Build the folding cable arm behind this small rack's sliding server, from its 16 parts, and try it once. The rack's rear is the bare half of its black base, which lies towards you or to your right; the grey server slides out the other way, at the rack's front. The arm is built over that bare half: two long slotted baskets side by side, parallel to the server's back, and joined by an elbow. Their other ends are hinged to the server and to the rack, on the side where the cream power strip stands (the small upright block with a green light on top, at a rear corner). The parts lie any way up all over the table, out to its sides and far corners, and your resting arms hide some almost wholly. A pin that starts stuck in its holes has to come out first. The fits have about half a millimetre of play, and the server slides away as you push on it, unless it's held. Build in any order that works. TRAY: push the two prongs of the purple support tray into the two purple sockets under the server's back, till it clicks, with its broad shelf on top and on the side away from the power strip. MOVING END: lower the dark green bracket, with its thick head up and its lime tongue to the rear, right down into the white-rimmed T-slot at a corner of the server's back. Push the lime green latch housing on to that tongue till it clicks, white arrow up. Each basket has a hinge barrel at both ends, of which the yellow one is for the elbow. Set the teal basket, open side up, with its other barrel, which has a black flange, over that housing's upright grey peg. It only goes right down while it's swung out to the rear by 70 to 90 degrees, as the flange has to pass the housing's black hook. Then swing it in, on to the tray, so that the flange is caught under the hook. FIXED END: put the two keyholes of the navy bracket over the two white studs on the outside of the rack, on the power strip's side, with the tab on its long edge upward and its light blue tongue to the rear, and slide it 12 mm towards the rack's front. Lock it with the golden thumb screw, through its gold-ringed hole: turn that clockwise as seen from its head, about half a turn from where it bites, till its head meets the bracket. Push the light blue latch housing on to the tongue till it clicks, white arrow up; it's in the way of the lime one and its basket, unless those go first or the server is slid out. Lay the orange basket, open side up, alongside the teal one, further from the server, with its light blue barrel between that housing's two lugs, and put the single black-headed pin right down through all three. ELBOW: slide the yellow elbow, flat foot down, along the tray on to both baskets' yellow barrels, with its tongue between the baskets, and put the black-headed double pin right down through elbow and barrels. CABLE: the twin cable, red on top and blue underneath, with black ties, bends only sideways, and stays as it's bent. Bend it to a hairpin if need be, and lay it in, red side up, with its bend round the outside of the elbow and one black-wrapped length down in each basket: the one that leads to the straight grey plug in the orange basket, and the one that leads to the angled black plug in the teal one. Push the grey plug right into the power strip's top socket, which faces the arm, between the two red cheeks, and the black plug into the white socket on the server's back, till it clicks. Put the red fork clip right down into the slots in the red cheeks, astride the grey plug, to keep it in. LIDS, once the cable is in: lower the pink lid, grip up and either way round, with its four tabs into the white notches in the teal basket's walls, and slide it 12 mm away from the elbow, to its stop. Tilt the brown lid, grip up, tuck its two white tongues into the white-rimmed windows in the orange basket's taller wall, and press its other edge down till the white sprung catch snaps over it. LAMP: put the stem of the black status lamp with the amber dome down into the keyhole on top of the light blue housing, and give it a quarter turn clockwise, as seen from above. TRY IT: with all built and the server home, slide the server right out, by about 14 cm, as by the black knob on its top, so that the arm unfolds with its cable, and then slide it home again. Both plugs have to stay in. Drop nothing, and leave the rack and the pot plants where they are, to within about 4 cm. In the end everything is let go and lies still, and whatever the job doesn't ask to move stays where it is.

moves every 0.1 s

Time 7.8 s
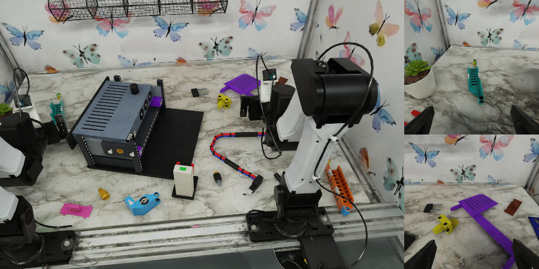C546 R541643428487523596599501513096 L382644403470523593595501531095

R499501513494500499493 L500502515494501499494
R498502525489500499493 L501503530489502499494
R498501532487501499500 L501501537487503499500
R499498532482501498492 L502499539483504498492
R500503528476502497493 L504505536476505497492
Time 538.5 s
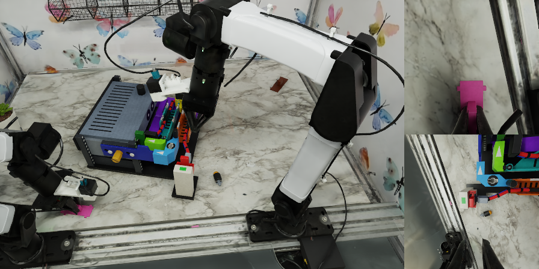C546 R495616365480597490517513598021 L418668346535594496487500401010

hold
hold
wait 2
R499505507499508502500 L509489505
R498510515498515505500 L518478510
R498514519497520507500 L520467518500497500491
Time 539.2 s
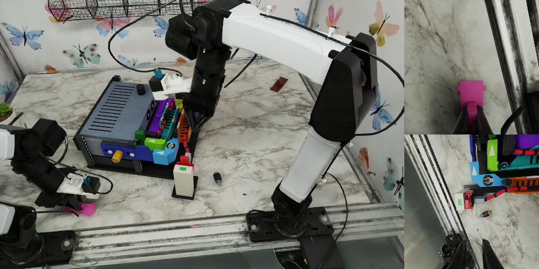C546 R496619368479597491525515596021 L422665348535594495484501401010

R496513519498521508500 L517463524499491502491
R494506515499517509500 L510470519497489503491
R493504514499516509500 L506472517496487505491
R494504514499516509500 L502471517495484506491
R496506514498516509500 L501466522496483507491
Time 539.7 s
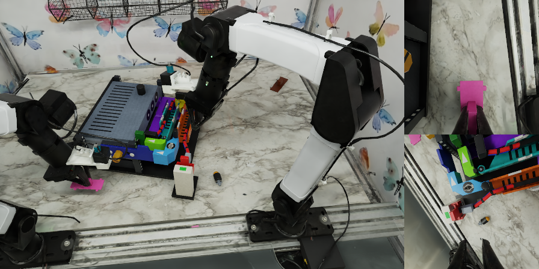C546 R496624374471596494545519587021 L428651357534594499497500400010

R496502510499512508500 L499476517497487506491
R496502511499512508500 L499477515497486507491
R496502512499513509500 L499475514496485508491
R498505514499515509500 L501467520497483508491
R499506515499517509500 L502462524499481507491
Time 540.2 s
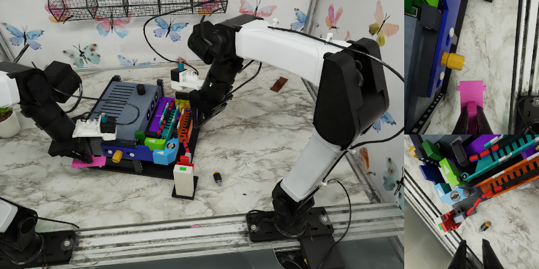C546 R496628379465593498558524578021 L430638365530596502514498401010

R498505516499517510500 L502463521498480507491
R498503516499516510500 L501467517497480508491
R499504519499518511500 L502467517498478507491
R501505520499519512500 L503467518499476507491
R500503516499516511500 L501475514499480506491
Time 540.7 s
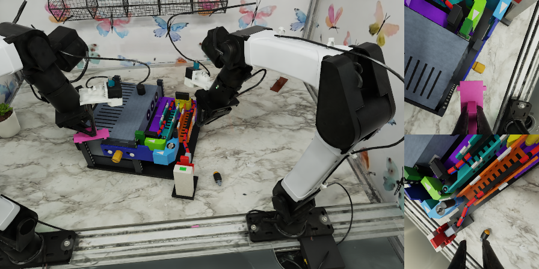C546 R499632385457590504572532562021 L434623373524597508536498407010

R501502518500517511500 L504478519500478506491
R501503520500519513500 L507481523500476506491
R505506522499521514500 L514483533501473506491
R507506524499523515500 L518486539503472505491
R501500518500516512500 L510494529503478504491
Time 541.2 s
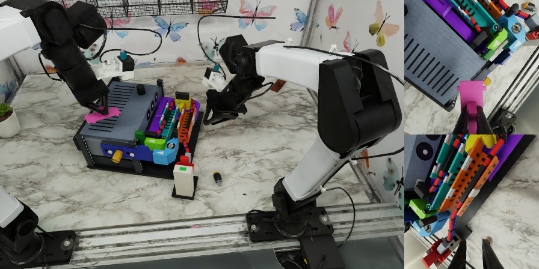C546 R503638391450586512582542539021 L441616382518598512559499420010

R500498517501514512500 L511501529503479504491
R502497517502515512500 L514503533504478503491
R504499514501514511500 L517502536505480503491
R506500515501515511500 L520508538506480502491
R505499516501514512500 L521512538507480501491
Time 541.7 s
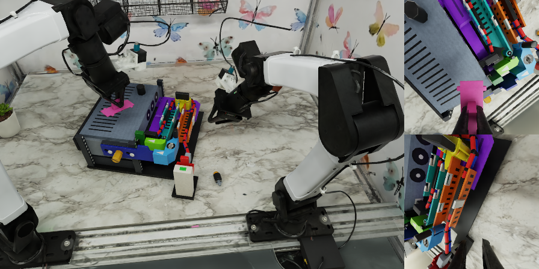C546 R506640396445581520583551523021 L447618391512598515576501435010

R506499515501514512500 L523512540508480500491
R503496512502510509500 L527515542509480500491
R498492509503505507500 L529516542510480499491
R496491506504502505500 L529516540510480499491
R496492504504500504500 L530517539510480498491
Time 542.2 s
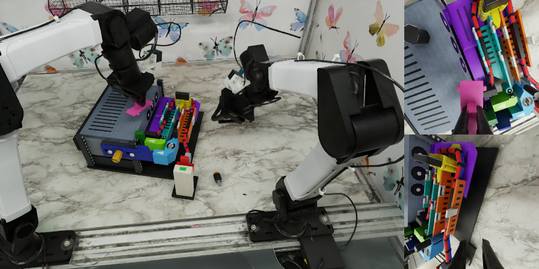C546 R508642399443578526582556513021 L458626400508598520588502452010

R496493503504500503500 L530517539511479497491
R497494502503500503500 L528517537511480497491
R498495502502500502500 L520511531510484498491
R499497501 L517509528510486498491
L514507525509488498491
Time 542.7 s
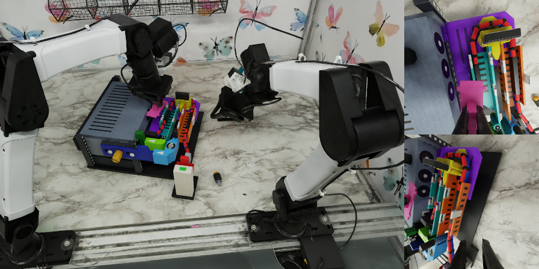C546 R507640399441576528580558514021 L467633407507596526595501469010

L514507524509489499491
L514508523508491499491
L512507521508492500491
L509506519507493500491
L508504518507493500491
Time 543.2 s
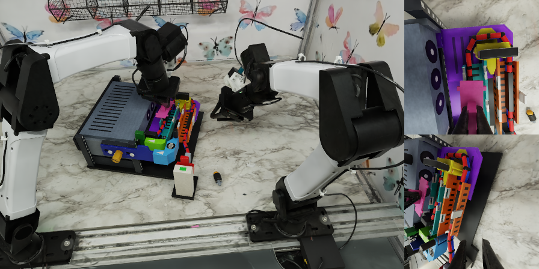C546 R507640399441576528580558514021 L471637410507596529597500478010

L508504518507494500491
L508505518507494501491
L507505517507495501491
L505503516507496501491
L502501515507497502491
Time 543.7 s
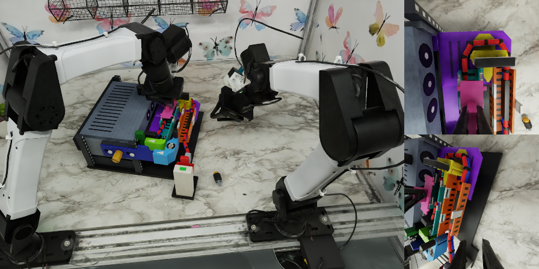C546 R507640399441576528580558514021 L473638411507595530598499482010

L501500514506498502491
L500500513506498502491
L501501513506498502491
L501501511505498502491
L501501508503499501491
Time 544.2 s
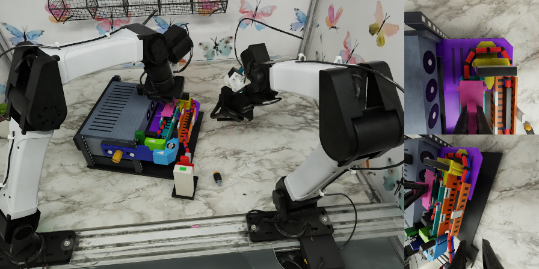C546 R507640399441575528580558514021 L474639414505594534599501483010

L500499504
L500499501
L500499500
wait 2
L499502498
L499505497
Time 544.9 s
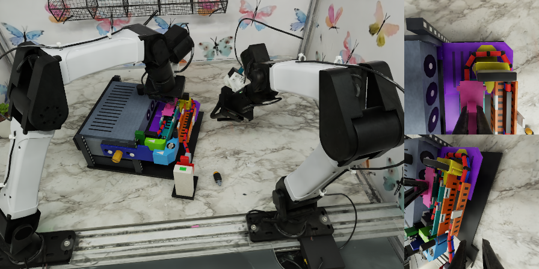C546 R507640399441576528580558514021 L474639415504593536599501484010

L499508497499500500491
L498511495498500501491
L498508495
L498506495
L498506495
L498506495
L498506495
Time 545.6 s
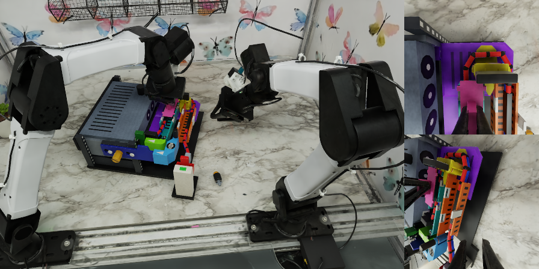C546 R507640399441576528580558514021 L474640415505593536599501484010

L498506495
L498504496
L499501497
hold
hold
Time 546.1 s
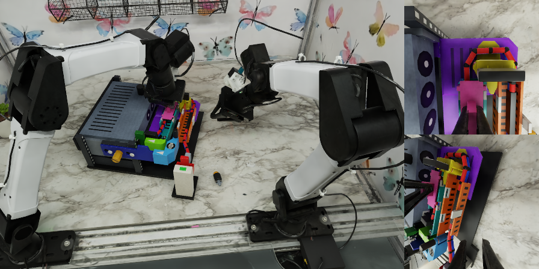C546 R507640399441576528580558514021 L474642414503594534599502484010

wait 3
L500499499
hold
L500502499
L500503499
L500505499
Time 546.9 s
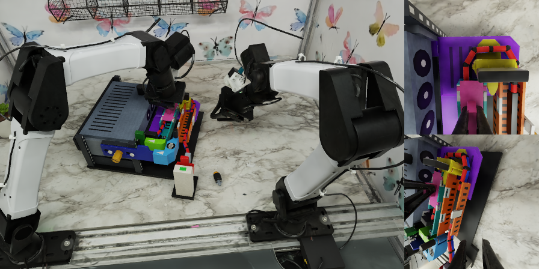C546 R507640399441576528580558514021 L474643414503594534599502484010

L499505499
hold
hold
hold
hold
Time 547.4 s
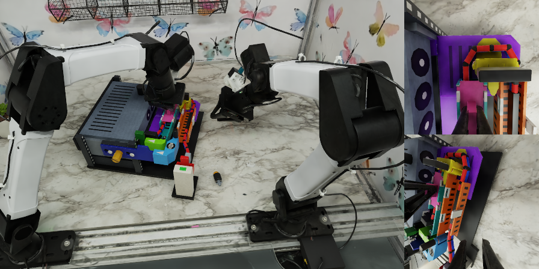C546 R507640399441576528580558514021 L474644413504594535599502484010

hold
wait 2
L499501498
L499501496
L498501493
L498502491498500501491
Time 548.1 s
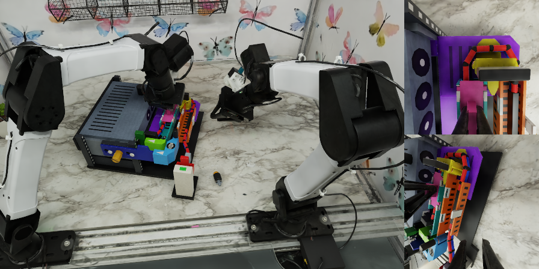C546 R507640399441576528580558514021 L473643413505593536599501484010

L497503488497500501491
L497503487496500502491
L496504485495501502491
L496505483495501503491
L496505484495501503491
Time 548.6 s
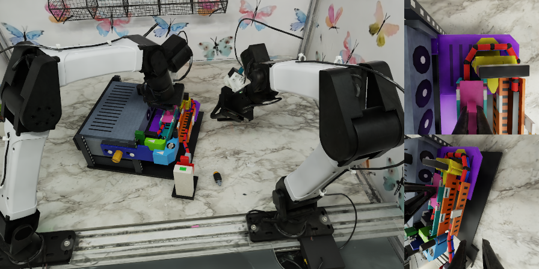C546 R507640399441576528580558514021 L473643413505593536599500485010

L496505484495501503491
L496505485494502504491
L496505485494502504491
L497505485494502504491
L497505485494502504491
L497505486495502503491
L497505487495502503491
L497505487495502503491
L497505488495501503491
L497505488495501503491
L497505488495502503491
L497505488495502503491
L497505488495502503491
L497505488495502503491
L497505488495502503491
L497505488495501503491
L497505488495501503491
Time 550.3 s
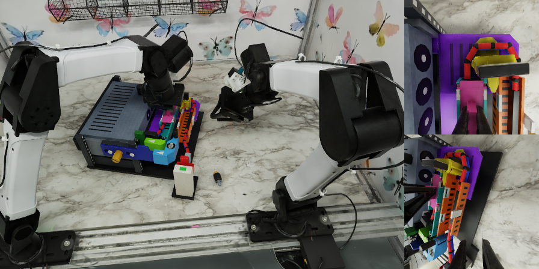C546 R507640399441576528580558514021 L473643412505593537599501485010

L497504491496501502491
L498503494497501501491
L499502497498501500491
L500502500499500500491
L500501502
L500501501500500500514
L500501501500500500510
L501500503500500499508
L502496514504499497500
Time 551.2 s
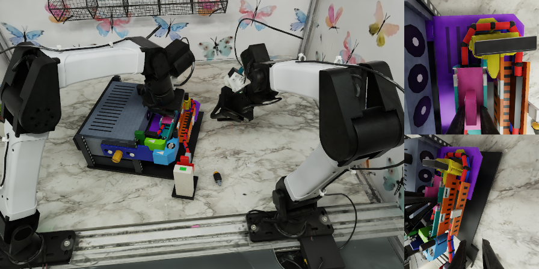C546 R507640399441576528580558514021 L473645408502595531598503483020

L502495518505498496500
L503495517505498496500
L504495516505499496500
L504495515505499496500
L504496513505499497500
L503497508503499498500
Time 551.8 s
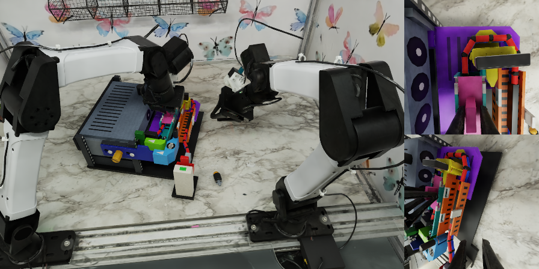C546 R507640399441576528580558514021 L473644411505594534599500484020

L502499504
L501499502
hold
hold
L498502500
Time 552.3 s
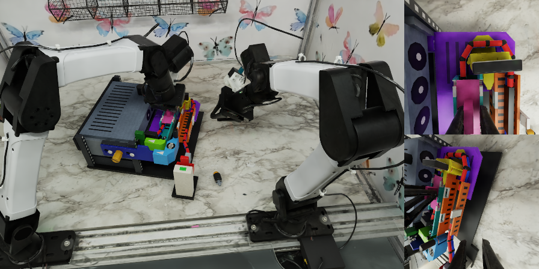C546 R507640399441576528580558514021 L474643412506593536599499484020

L498502499
L498502499
L498502500
L498502499
L499502499
L499501499
hold
L497486496501500501500
L495472493501499500500
L499468501498501493494
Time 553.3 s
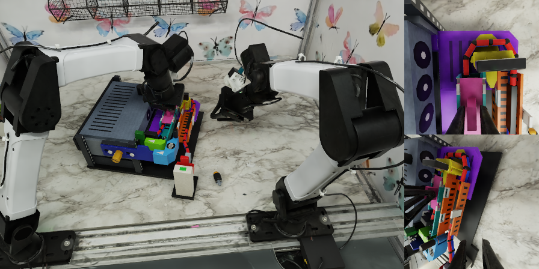C546 R507640399441576528580558514021 L473641411505593535599501484018

L503468510495503485494
L505473517493505479493
L505480519491507477500
L508490508493508483500
L513503501494509487490
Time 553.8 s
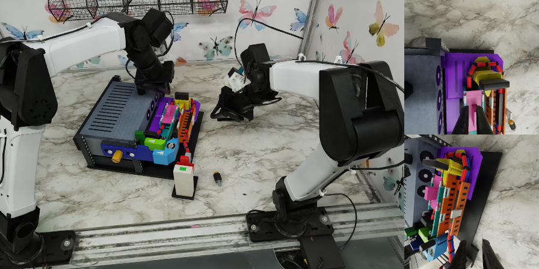C546 R507640399441576528580558514021 L471633420523592531597480486006

L514512497496508490490
L514515498497508491500
L511516498498506493500
L508512500499505494500
L507510501500503495500
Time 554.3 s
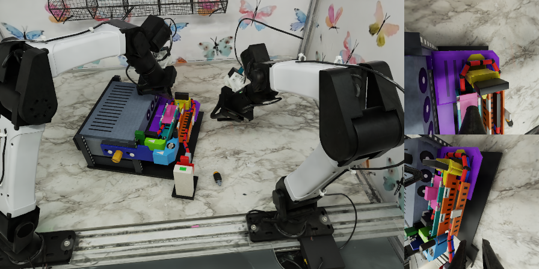C546 R507640399441576528580558514021 L474638419530592526595474482000

L506510500500503496500
L506510500500503496500
L505511500500503497500
L505508500500503497500
L504506499500503497500
